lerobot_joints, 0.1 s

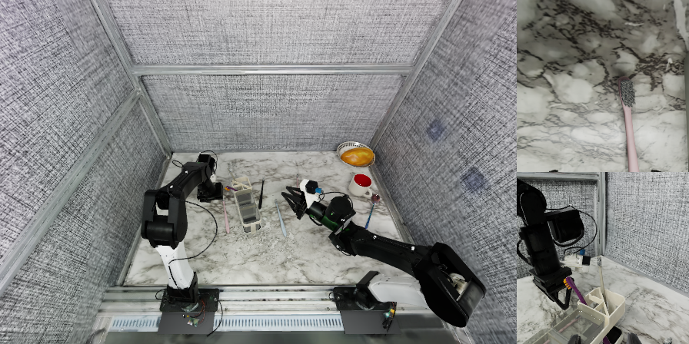R joints 35 72 27 47 -17 1, 289 -41 249, 61 79 5, 79 -61 0, 26. L joints -5 108 81 -55 5 -10, 378 254 68, 12 -12 -99, 8 -99 13, 51. Camera -127 57 853, 65 0 -76, -1 -100 -1
{"right_j1.pos": 35.4, "right_j2.pos": 71.9, "right_j3.pos": 27.2, "right_j4.pos": 47.5, "right_j5.pos": -17.3, "right_j6.pos": 1.4, "right_grip.pos": 28, "left_j1.pos": -4.6, "left_j2.pos": 108.4, "left_j3.pos": 80.8, "left_j4.pos": -54.7, "left_j5.pos": 5.5, "left_j6.pos": -10.2, "left_grip.pos": 56}

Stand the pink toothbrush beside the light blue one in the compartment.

{"right_j1.pos": 35.4, "right_j2.pos": 71.9, "right_j3.pos": 27.2, "right_j4.pos": 47.5, "right_j5.pos": -17.3, "right_j6.pos": 1.4, "right_grip.pos": 28, "left_j1.pos": -6.4, "left_j2.pos": 120.2, "left_j3.pos": 93.9, "left_j4.pos": -69.4, "left_j5.pos": 3.2, "left_j6.pos": -16.8, "left_grip.pos": 57}
